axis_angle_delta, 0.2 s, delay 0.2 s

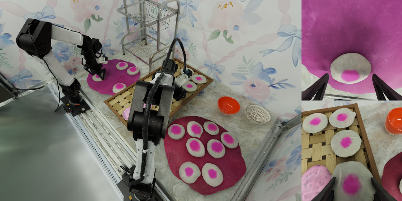R 434 -102 98, 65 -10 -75, -16 -99 -1, 65. L 195 395 29, 2 -2 -100, 29 -96 2, 91. Camera -20 -375 672, 41 46 -79, 74 -67 0

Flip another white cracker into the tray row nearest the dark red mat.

right position: 0.4 0.2 -2.0; rotation: -0.50 0.87 -0.03 2.4; gripper: 5.4
left position: 0.7 0.3 -0.7; rotation: -0.37 0.93 -0.01 1.2; gripper: 9.2
